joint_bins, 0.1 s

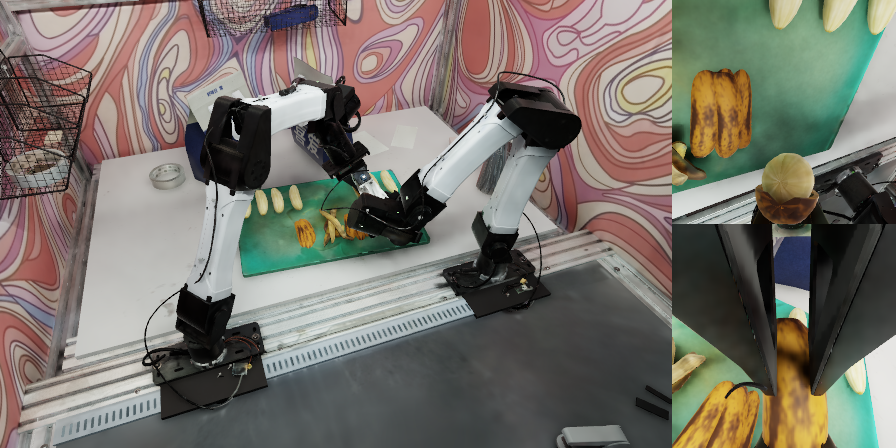R joints 74 84 30 -11 66 38, 216 -111 84, 92 -9 -37, 7 -92 39, 24. L joints -50 122 109 -65 24 -54, 245 -93 119, -19 -42 -89, 7 -91 41, 17. Camera -475 210 709, 70 -23 -67, -32 -95 -1

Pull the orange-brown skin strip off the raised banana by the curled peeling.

128 128 128 128 128 128 63 132 131 140 116 129 132 41
